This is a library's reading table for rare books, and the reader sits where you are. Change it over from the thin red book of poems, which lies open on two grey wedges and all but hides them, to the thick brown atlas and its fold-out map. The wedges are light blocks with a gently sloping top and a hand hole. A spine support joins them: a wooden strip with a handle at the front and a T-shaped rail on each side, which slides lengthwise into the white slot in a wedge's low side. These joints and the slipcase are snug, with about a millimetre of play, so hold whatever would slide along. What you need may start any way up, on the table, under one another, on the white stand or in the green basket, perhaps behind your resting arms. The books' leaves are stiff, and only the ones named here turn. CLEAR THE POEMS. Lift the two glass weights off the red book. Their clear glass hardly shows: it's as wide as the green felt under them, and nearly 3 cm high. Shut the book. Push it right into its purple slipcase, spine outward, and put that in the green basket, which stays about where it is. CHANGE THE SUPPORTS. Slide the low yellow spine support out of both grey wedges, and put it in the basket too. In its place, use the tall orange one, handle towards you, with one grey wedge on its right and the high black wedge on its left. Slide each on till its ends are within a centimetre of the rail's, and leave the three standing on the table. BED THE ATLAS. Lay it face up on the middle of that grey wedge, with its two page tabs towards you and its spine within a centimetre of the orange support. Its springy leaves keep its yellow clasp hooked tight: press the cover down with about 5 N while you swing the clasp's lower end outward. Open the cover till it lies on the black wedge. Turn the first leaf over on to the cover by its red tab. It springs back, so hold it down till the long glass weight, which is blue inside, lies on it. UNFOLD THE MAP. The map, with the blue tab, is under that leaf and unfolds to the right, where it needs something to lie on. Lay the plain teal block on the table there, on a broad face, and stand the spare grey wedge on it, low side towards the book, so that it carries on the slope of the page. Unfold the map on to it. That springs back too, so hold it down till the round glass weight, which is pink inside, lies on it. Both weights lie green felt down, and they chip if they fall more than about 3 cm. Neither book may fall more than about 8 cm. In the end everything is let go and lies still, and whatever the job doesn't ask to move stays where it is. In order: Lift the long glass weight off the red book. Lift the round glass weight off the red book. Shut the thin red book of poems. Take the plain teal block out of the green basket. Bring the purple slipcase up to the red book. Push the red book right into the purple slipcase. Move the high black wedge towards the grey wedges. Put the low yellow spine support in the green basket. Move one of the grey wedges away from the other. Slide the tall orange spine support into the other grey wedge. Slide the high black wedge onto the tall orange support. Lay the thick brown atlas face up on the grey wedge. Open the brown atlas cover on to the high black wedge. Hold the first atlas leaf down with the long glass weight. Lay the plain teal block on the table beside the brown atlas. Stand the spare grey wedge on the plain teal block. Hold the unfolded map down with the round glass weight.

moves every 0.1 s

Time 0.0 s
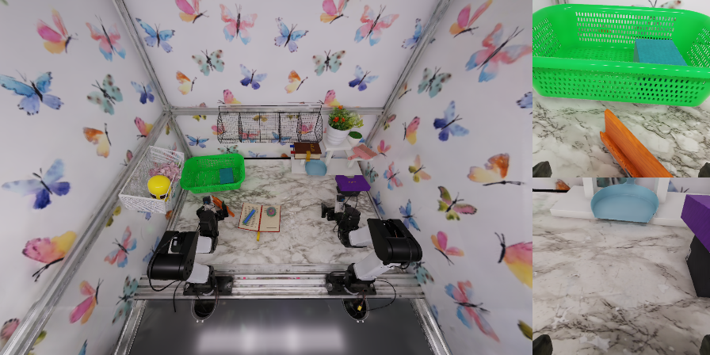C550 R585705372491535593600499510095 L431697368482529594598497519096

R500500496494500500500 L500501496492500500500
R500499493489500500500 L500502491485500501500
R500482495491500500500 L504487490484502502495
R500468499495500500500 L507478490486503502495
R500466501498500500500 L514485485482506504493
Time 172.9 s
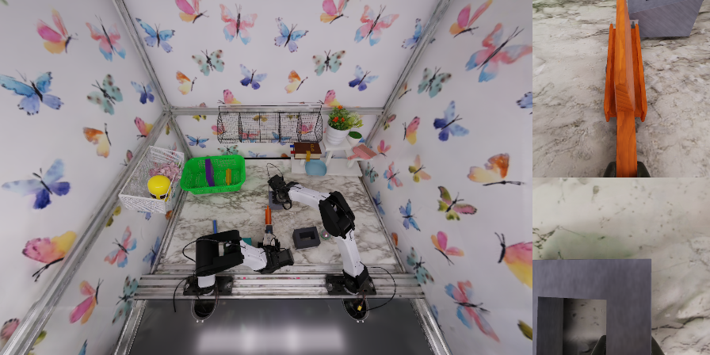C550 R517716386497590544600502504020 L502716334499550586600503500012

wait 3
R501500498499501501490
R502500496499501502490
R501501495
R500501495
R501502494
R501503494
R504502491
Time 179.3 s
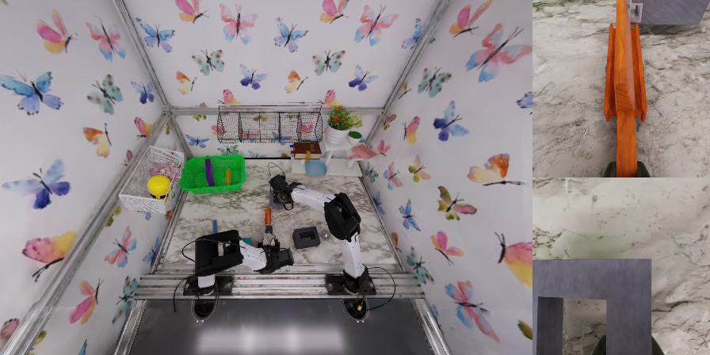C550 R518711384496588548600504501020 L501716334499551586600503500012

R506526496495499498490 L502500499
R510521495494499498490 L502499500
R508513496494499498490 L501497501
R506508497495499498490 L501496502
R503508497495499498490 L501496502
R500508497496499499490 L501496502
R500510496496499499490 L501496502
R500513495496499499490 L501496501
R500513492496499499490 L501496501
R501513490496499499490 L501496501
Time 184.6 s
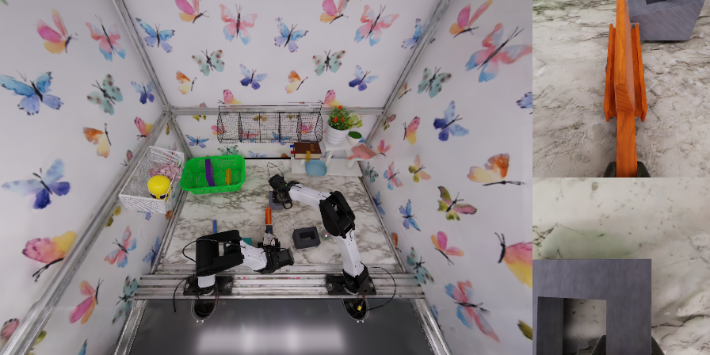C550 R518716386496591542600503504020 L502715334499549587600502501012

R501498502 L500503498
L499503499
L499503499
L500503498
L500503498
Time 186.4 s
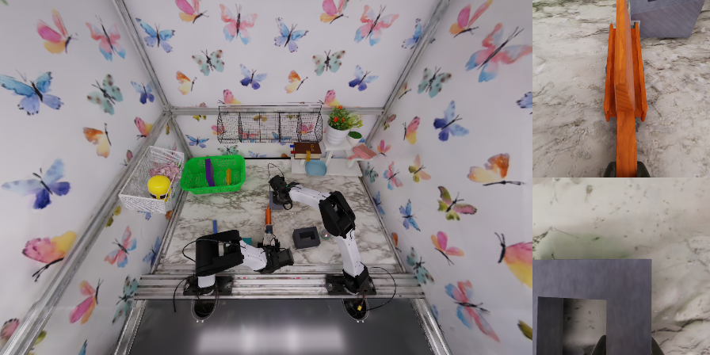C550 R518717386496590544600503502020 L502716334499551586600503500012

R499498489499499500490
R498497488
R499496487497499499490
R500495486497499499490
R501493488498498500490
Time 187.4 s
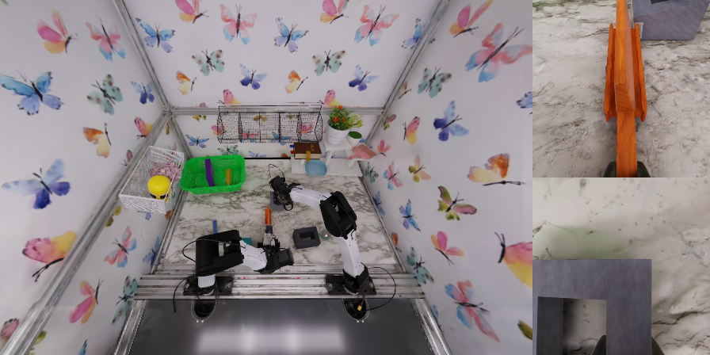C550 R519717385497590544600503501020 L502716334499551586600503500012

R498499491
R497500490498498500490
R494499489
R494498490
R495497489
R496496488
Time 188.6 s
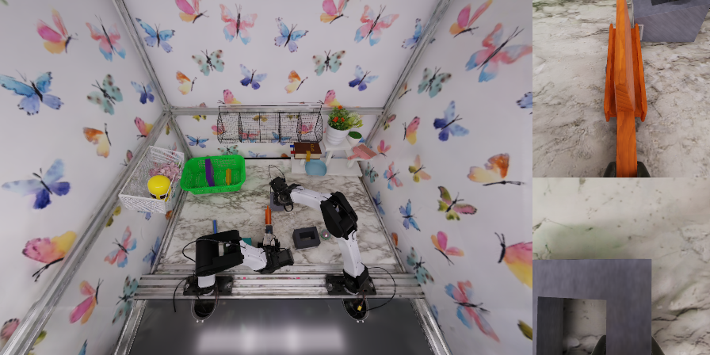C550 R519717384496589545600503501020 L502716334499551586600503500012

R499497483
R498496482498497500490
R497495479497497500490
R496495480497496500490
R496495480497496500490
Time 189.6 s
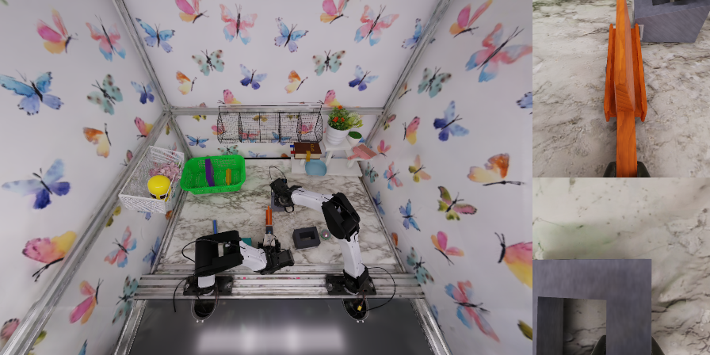C550 R521716383498588548600503498020 L502716333500551586600502499012

R494497484496495501490 L499501502
R493500485495495501490 L498502502
R492502486495495501490 L498504502
R492503485495495501490 L498504502
R492503485494495501490 L498504502
R492502491494495501490 L498504502
R491501496495495501490 L498504502
R491501498495495501490 L498504502
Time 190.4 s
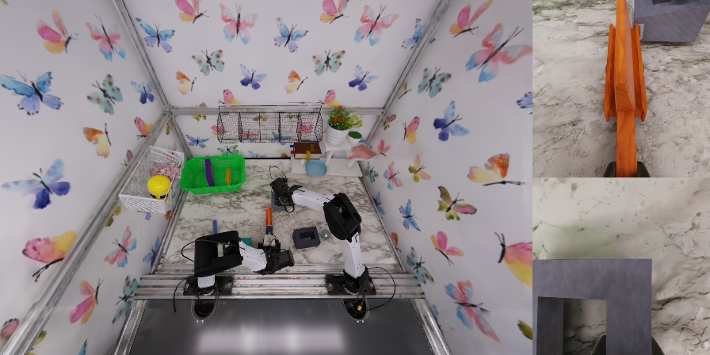C550 R521714383498588548600503498020 L502715333500550587600502499012

R492503500496495502490 L498504502
R493508500495495501490 L498504502
R494512499495496500490 L498504502
R492511499494496500490 L498504502
R491511500494496499490 L498504501
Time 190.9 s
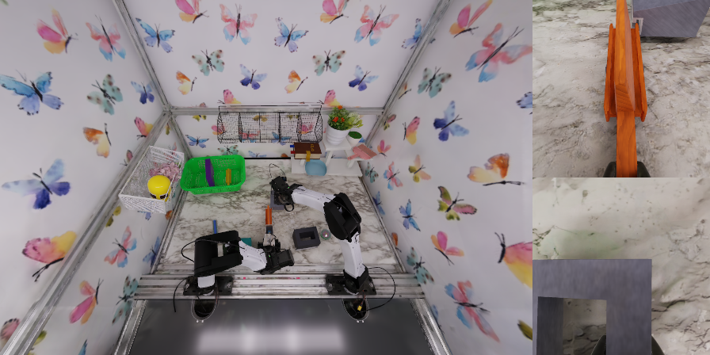C550 R519712384497588548600504500020 L502715334499549587600502500012

R493511498494497499490 L499504500
R495511496494497499490 L500504499
R497510496495497500490 L500504499
R499509498496497501490 L500504499
R501510499497497501490 L500504499
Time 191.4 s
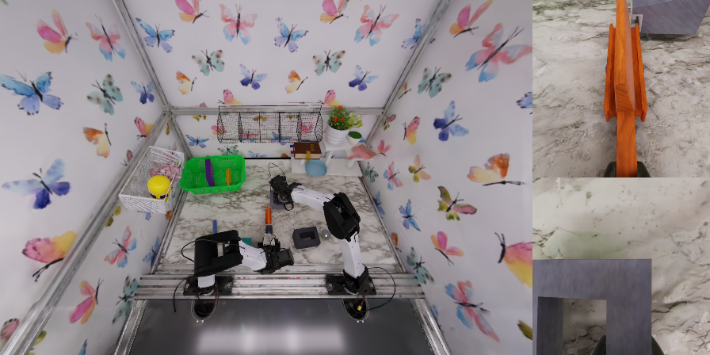C550 R519712384497588547600503500020 L502715334499550587600501500012

R504511499497497501490 L500504499
R503513500497498501490 L500503500
R502513500498498501490
R500512499497498500490
R498513498496498499490
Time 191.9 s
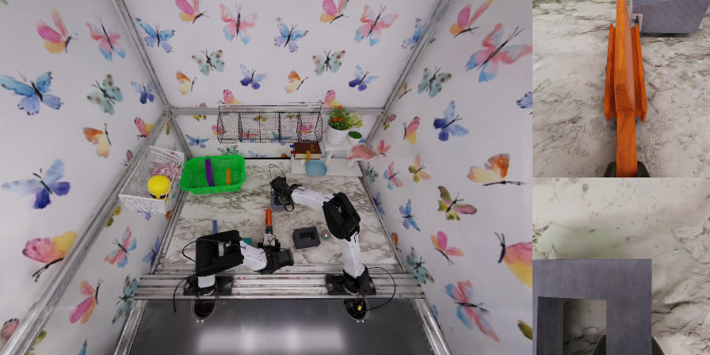C550 R519714384496588547600504501020 L502716334500552586600502499012

R495510497496498499490 L499498501
R492508496495498499490 L499498501
R493507495495498499490 L499498501
R496507494496498499490 L499498501
R498510494496498500490
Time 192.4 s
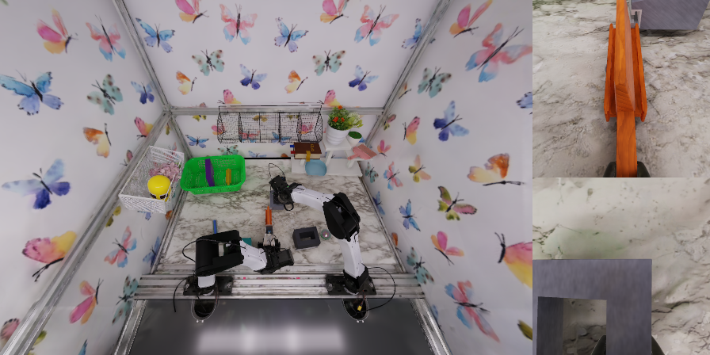C550 R519712384496588547600504501020 L502716334499551586600502500012

R500510495497498500490
R500511494497499500490
R500512493497499500490
R500511491497499500490 L500498501
R501510488497499500490 L501497501
R501508486496498499490 L501497501
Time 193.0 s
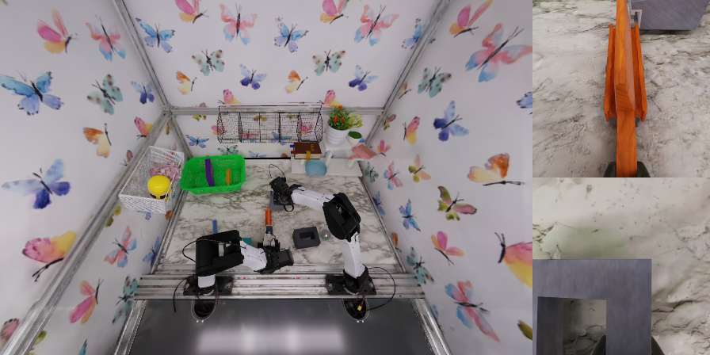C550 R519714384495588548600505500020 L502717333499552585600503499012

R500507484496498498490 L501497502
R500507484495497498490 L501497502
R500507484495497498490 L501497501
R500508484494497498490 L501497501
R499508484494497498490 L500497501
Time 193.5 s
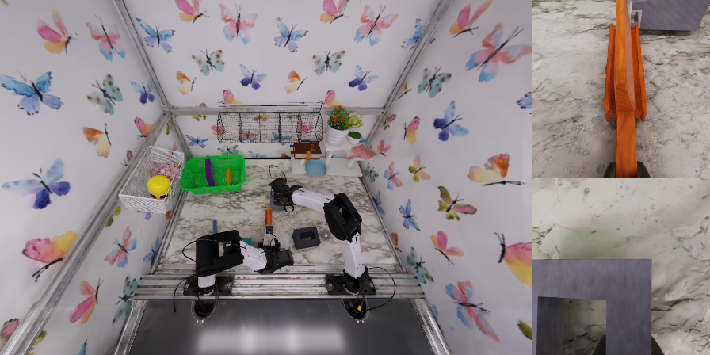C550 R519713383496587549600505499020 L502717333499552585600503499012

R499508484493496498490 L500497501
R499508485493496498490 L500497501
R499508485493496498490 L500497501
R499508485493496498490 L500497501
R499508485493496498490 L500497501
R499507489493496498490 L500497501
R499506493493496498490 L500497501
R499506497493496498490 L500497501
R499508500493496498490 L500497501
R499511503493496498490
R500515506493496498490 L501501499
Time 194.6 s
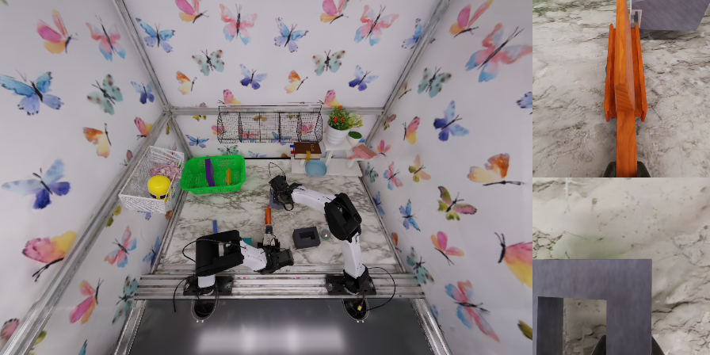C550 R518710384495587549600505500020 L502715334498549587600503500012

R502517509493497498490 L502502498
R502517512494498498490 L502502498
R503516515496499498490 L502502498
R504514518 L503502499
R505513518 L503501499
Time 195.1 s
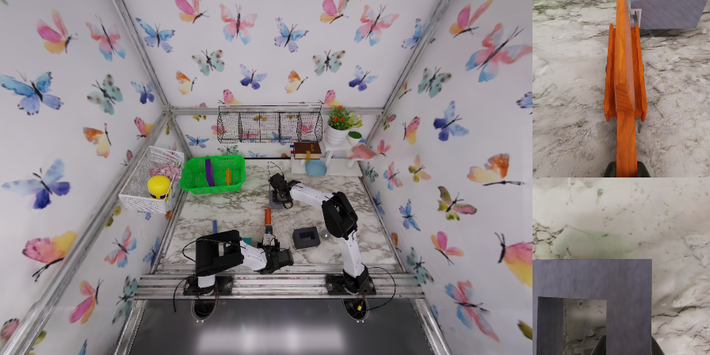C550 R517712385495590543600504504020 L501716334498550587600504500012

R505513517 L503501499
R506514516 L503500499
R505513514502503500490 L503500499
R505512512502503501490 L502499499
R505511509502503500490 L502499500
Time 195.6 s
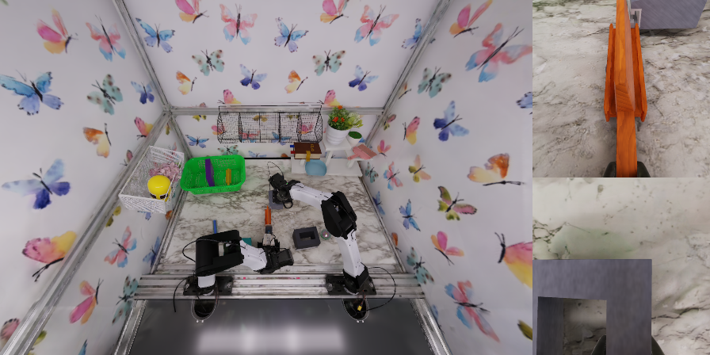C550 R517713385495591542600504505020 L501716334498551586600503500012

R505510506502503500490 L502499500
R505507507502503500490 L502498500
R504506508502503501490 L501497501
R503504509502503501490 L501496502
R503504508502503501490 L501496502
R503503508502503501490 L501496501
R503503509502503501490 L501496501
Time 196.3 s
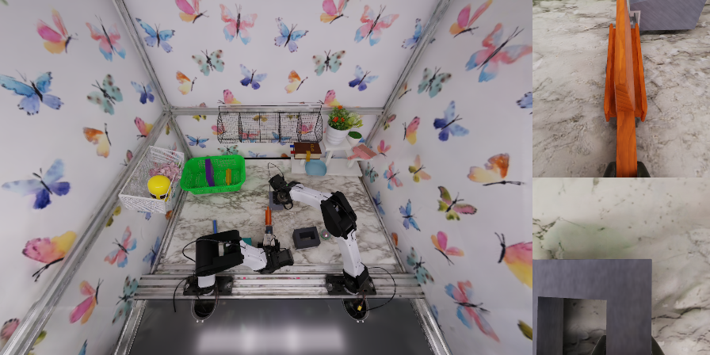C550 R518715384495591542600503505020 L502717334499552585600503499012

R503503508 L500497501
R503503508 L499498501
R503503507
R502503506
R501503504
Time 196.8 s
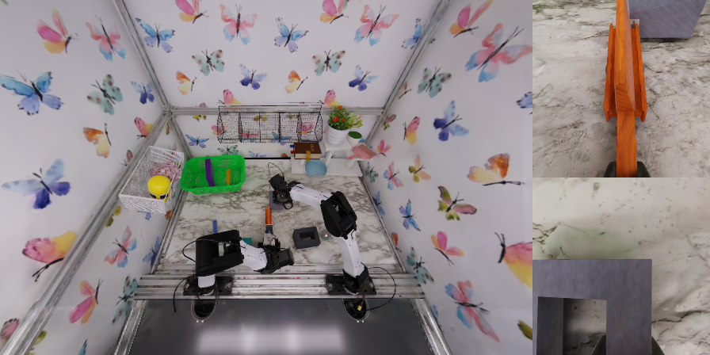C550 R518715385494590543600504504020 L502716334499550587600502501012

R501503504 L499502499
R501503503 L499503499
R502503503 L499503498
R502502502 L499503498
R501501502 L499503498
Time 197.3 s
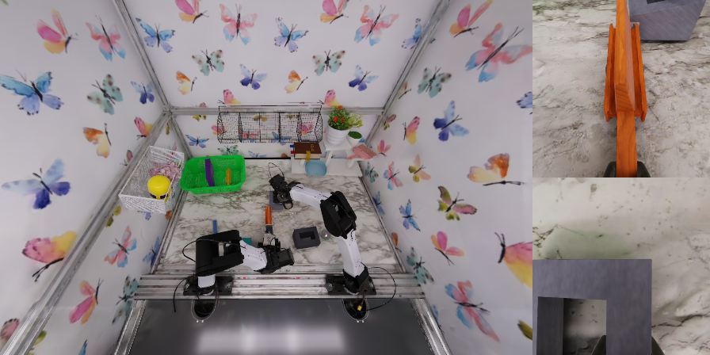C550 R518715386495590543600504503020 L502715334499549587600501501012

L499503499
L499503499
L499503499
L499502498
L499502498
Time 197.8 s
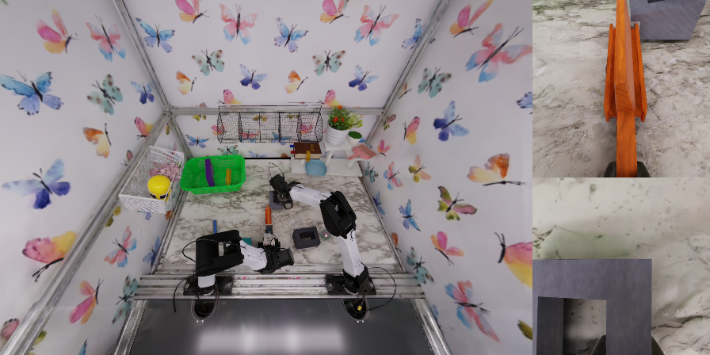C550 R518716386495590543600504503020 L502716334498550587600502501012

L500502499
hold
hold
hold
hold
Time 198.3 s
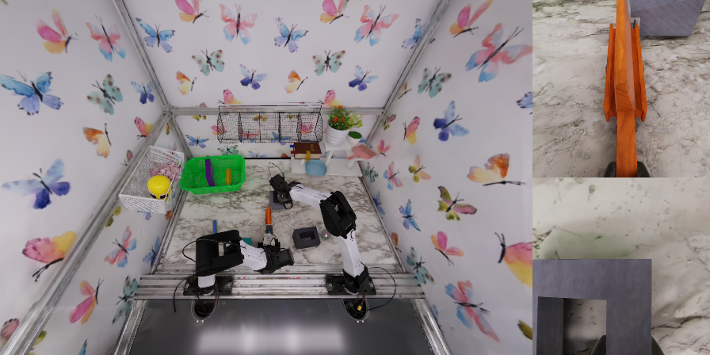C550 R518716386495590543600504503020 L502716334499551586600502500012

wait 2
R501500497499499499490
R502501494498499498490
R500501495498499499490
R498501496499499500490
R500503495
R501504494
R504504491498500499490
R507501490
R507496490
R506492490497499499490
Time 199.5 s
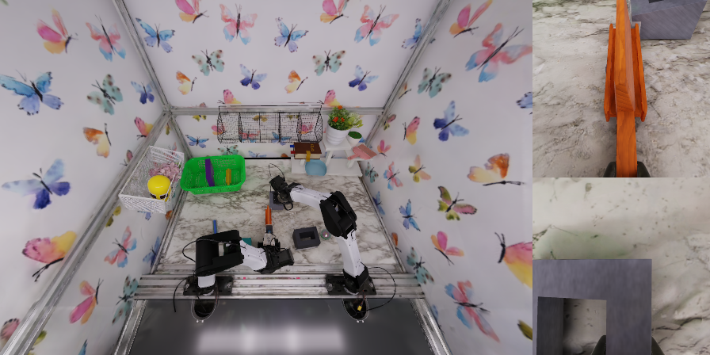C550 R519717386495589544600504503020 L502716334499551586600502500012

R502490491497499499490
R500488491
R497490492498499500490
R493492494499499501490
R492496494
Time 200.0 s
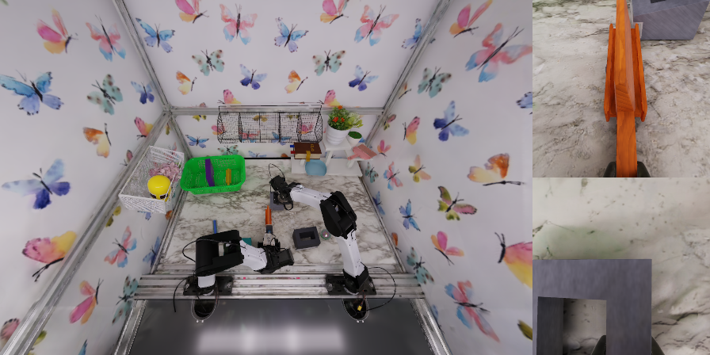C550 R519717385496590543600503502020 L502716334499551586600502500012

R493499494
R497501494
R501503494
R506502492498499499490
R510500488496499498490
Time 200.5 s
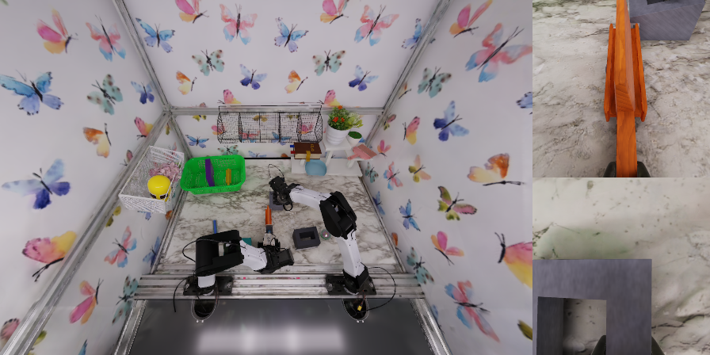C550 R518717385495589545600504502020 L502716334499551586600502500012

R508495488496499498490
R505492488496499498490
R502492488497499499490
R501493488497499499490
R501494488
R501496487
R502496485
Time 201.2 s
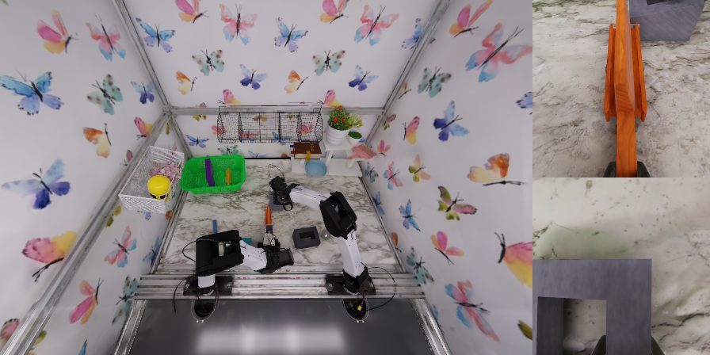C550 R518717385495589545600504502020 L502716334499551586600502500012

R502496482
R502496482497499500490
R502495480497498500490
R500494480496498500490
R500494480496497499490
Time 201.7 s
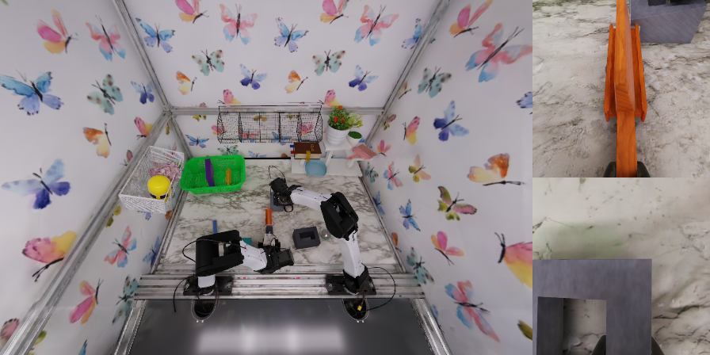C550 R519717384496589546600504500020 L502716334499551586600502500012

R499494481496497499490
R499494481496497499490
R498494481496496499490
R498494482496496499490
R498494482495495499490
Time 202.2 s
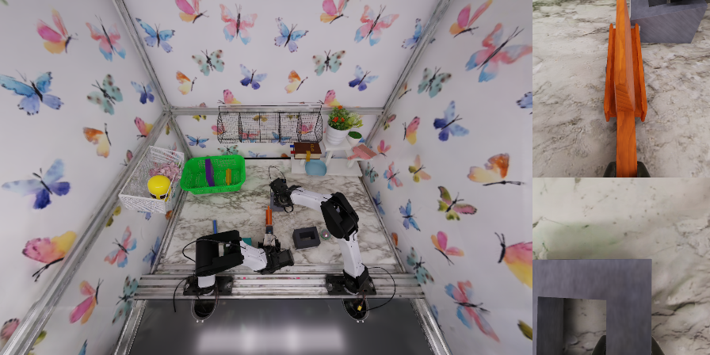C550 R520717384498588547600504499020 L502716334500551586600502499012

R497494483495495500490
R496495484495495500490 L498500501
R496497485495495500490 L497501502
R495498485495495500490 L497501502
R495499485495495500490 L496502502
R495499485495495500490 L496502502
R494498490495495500490 L496502502
R494497495494495500490 L496502502
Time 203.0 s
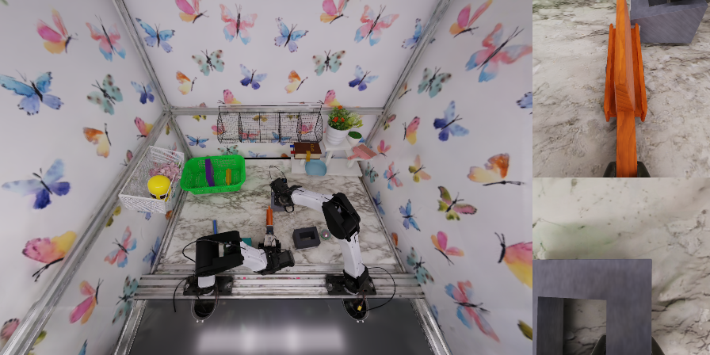C550 R521715383498588547600503498020 L503715333500550587600502499012

R491498498495495501490 L496502502
R489499500496495502490 L496502502
R492507500496495501490 L496502502
R496509507 L497502501
R502505513501500501490 L499502500
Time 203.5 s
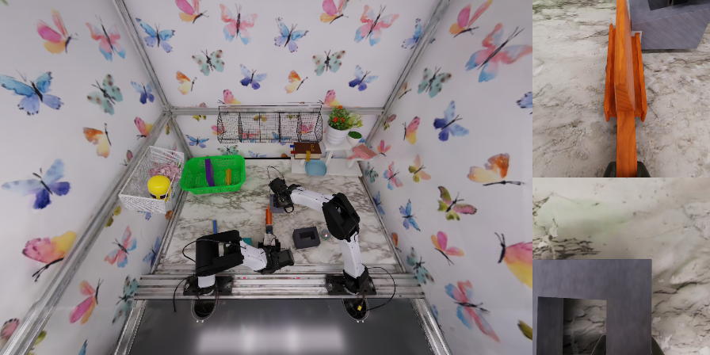C550 R519715380496591541600503503020 L502716334499550587600502500012

R506504513500500500490 L499502500
R506501513 L499502500
R504497512 L499501500
R500495513 L498501500
R497493513501501501490 L498501500
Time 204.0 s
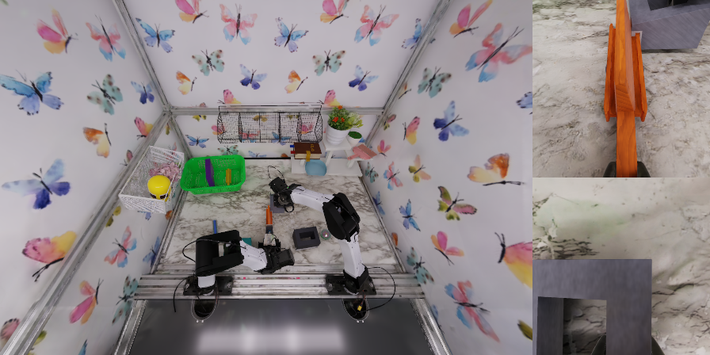C550 R519714380497591541600502505020 L503715334500550587600500500012

R493496514502502502490 L498502499
R490500515503502503490 L497503499
R491506514503502504490 L497503498
R492510513503502504490 L498503498
R497512512502502503490 L499503498
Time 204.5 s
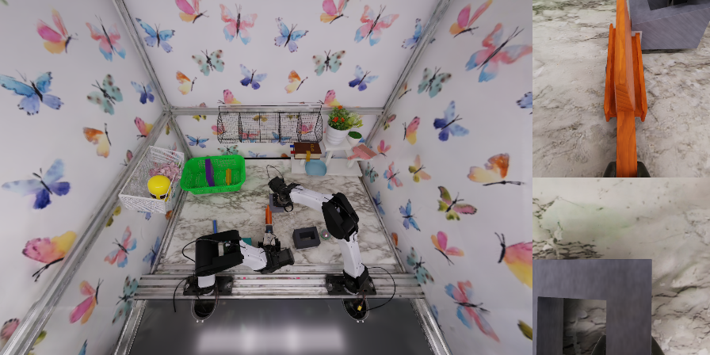C550 R518714380497591541600501505020 L502715334499549587600501501012

R502514511502502503490 L500502498
R507511509501502502490 L501502498
R512507508500503501490
R509497510501503501490 L501498500
R506493510502502501490
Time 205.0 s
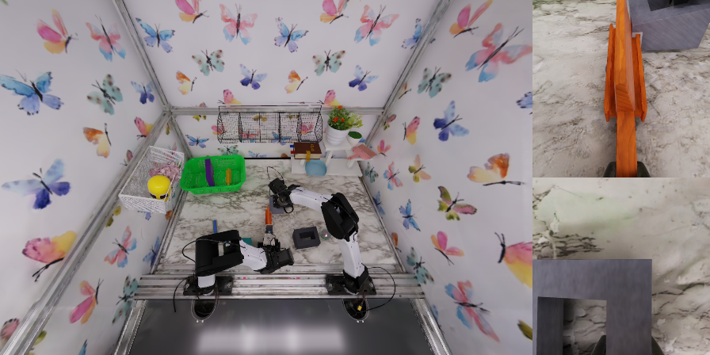C550 R518716379496591540600502505020 L502716334499552586600502500012

R502493510503502501490
R499494510503502502490
R500496510503503502490 L501498501
R501498510503503502490 L501498501
R502498507503503502490
R502498505503503502490
R502497501503503501490
R502496500502503501490
R502496502502503501490
R501496504502502502490
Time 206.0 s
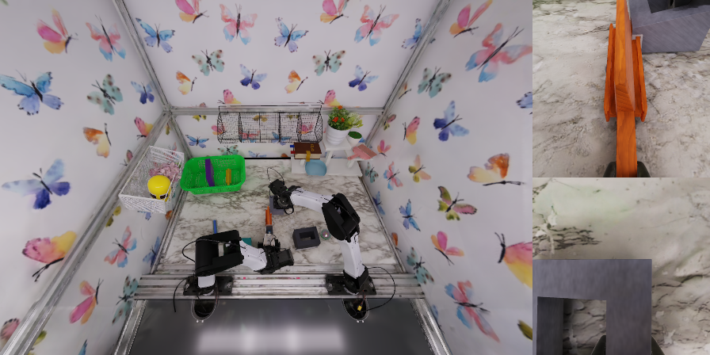C550 R519716378496591541600502504020 L502716334499552586600502499012

R501496505502502502490
R500496505502502501490
R500496505502501501490 L500499501
R500496505502501501490
R500496505
R500496505
R500496505
R500497504
R501497504
R501498503
R501498503
R501498503
R501498503
R501498503
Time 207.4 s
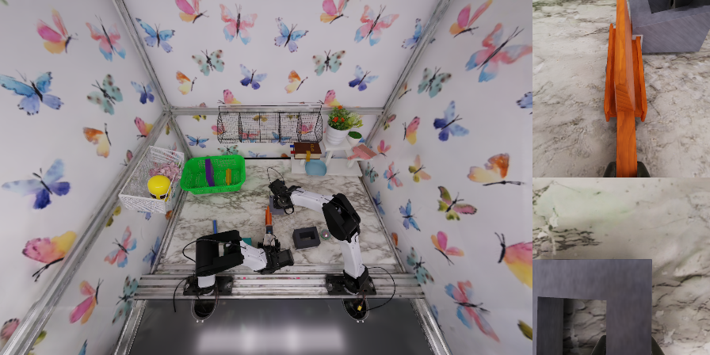C550 R518716378496591541600503504020 L502716334499551586600503500012

R500499502
R500499502
R499498502
R500499502
R499499501
R499499501
R499499501
R500499502
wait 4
R500501501502501501490 L500502500
R500502501 L500503500
R500504501503501501490 L500505500
R501506500504501500490 L500507500
R504513495501500499490 L501507499
R508518491498500497490 L500506499
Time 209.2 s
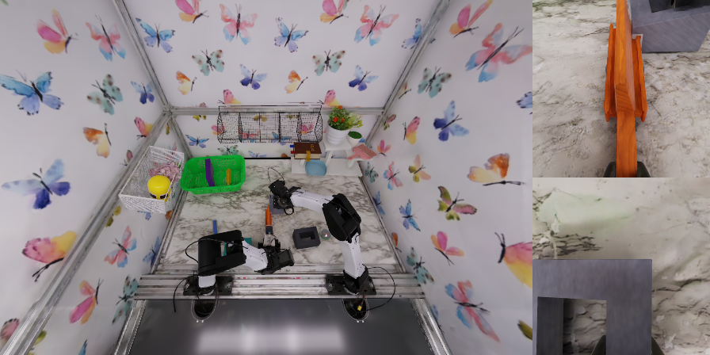C550 R518716379495590544600504504020 L502717334498550587600503500012

R514528482493499493490 L500505499
R520537473488499489490 L500504499
R521536473487499489490 L500503499
R521536473486496489490 L499502502
R523537472485494488490 L499501506
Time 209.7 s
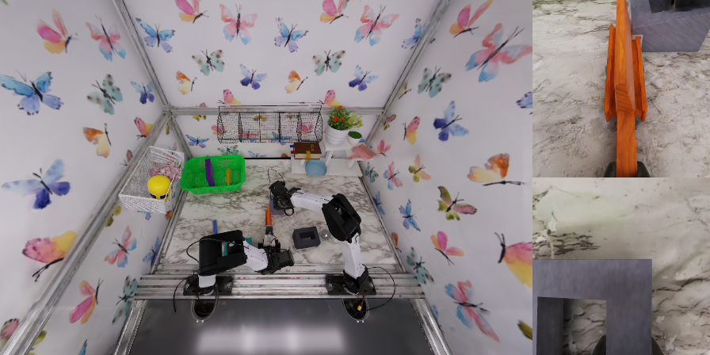C550 R518717379495589545600504503020 L502718334498550587600503500012

R522537470485494488490 L498501511500500500490
R520536468485494489490 L497500516
R519535468484494489490 L496500521501499500490
R519535467484495490490 L495499524
R519535467484496490490 L495499525
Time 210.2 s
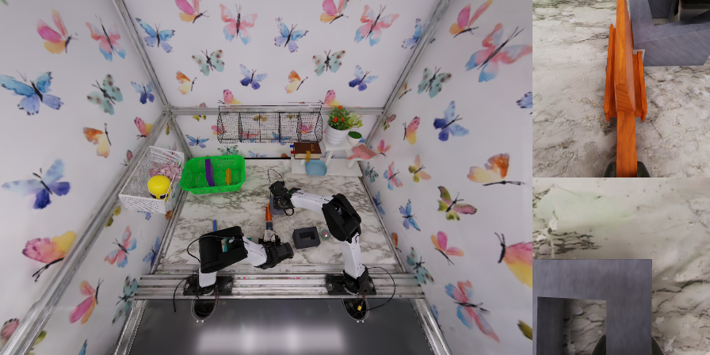C550 R519717379495589545600502505020 L503718340499551586600501501012

R519535466484496490490 L495499524
R519534466484496490490 L495499524
R520534466484496490490 L496499524
R520535465483496490490 L496499525
R519535465483496490490 L496499525
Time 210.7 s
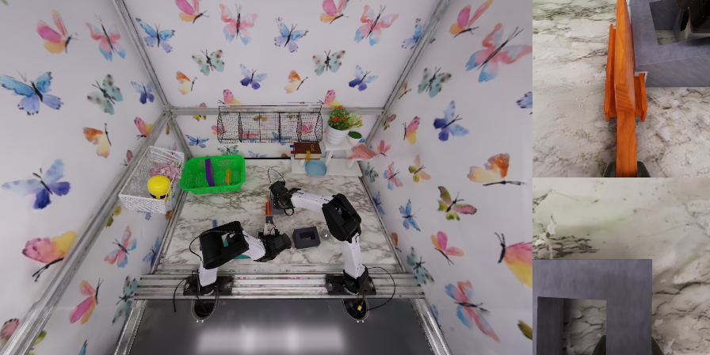C550 R519717379495589546600503504020 L502718347499550586600501500012

R519535465483496489490 L496499519
R519534465483496489490 L496499518
R519534465483497489490 L496499517
R519534465483496489490 L496499518
R519534465483496489490 L497499514
